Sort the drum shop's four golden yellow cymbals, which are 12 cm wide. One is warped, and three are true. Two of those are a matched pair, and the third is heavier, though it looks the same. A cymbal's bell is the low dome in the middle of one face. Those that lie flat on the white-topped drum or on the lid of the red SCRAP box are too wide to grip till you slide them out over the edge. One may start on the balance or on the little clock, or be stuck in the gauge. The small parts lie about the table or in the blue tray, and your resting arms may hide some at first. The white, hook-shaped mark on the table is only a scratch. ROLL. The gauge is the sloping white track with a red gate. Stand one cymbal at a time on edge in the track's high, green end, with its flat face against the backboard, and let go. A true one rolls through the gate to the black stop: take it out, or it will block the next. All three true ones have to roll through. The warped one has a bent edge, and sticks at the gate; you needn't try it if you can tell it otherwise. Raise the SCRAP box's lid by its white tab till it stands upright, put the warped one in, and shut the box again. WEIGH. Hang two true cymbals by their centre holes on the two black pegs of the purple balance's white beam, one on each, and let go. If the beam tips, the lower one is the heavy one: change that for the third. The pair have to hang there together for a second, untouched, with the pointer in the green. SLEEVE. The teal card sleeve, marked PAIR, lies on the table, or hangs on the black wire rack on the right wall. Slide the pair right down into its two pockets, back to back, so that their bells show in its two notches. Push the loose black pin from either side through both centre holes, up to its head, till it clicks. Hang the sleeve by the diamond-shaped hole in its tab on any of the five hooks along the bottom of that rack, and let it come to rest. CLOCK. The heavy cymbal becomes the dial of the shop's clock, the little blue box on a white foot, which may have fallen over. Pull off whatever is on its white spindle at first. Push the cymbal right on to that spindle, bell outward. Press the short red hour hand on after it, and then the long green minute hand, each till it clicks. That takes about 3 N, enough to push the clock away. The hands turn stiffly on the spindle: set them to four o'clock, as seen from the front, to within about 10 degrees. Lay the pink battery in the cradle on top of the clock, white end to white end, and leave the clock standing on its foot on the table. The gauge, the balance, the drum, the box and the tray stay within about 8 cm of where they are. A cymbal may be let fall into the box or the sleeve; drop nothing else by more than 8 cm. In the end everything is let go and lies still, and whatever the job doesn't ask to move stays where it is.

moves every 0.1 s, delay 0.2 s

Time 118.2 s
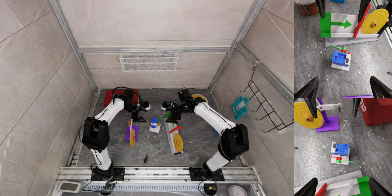C550 R532677360436576510514499599088 L499683361575566490491495401087

R500502498 L513511503506511497500
R500502498 L509509502504508498500
R500502499 L507509500502506498500
L506510499501505498500
L506510499500505498500
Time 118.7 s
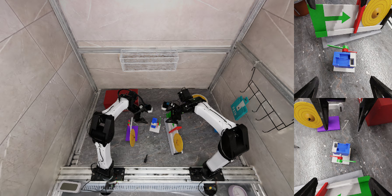C550 R532677359436576509513500599088 L501689363573566485480501402087

L506510498499504499500
L506510498499504499500
L506509498499504499500
L506508498499504498500
L506505498499503498500
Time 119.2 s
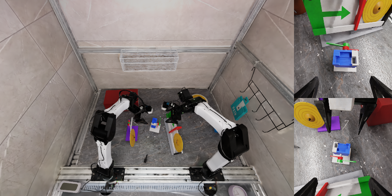C550 R532677359436576509513500599088 L501693363573566484478500403087

L506502498499503498500
L506500498500502498500
L506499497500502498500
L505500497
L505500496499502498500
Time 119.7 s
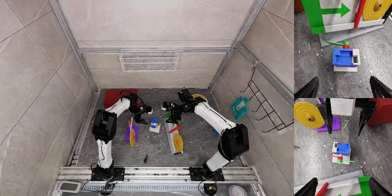C550 R532677359436576509513500599088 L502695364573567483477501403087

L504500496
L503501497
L502501498
L501501498
L500501499
